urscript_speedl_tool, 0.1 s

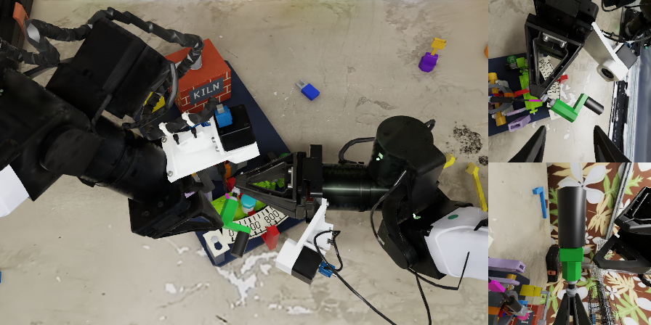R 14 536 248, -99 9 7, -9 -100 -4, 6. L -30 498 206, 60 80 -1, 22 -18 -96, 47. Camera 709, 2 89 46, 100 -2 0

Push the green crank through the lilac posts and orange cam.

speedl(in_tool([0.000, 0.000, 0.000, 0.00, 0.00, 0.00]), a=5) # right
rq_move(255) # right
speedl(in_tool([0.008, -0.025, -0.017, 0.07, 0.20, -0.65]), a=5) # left
rq_move(127) # left
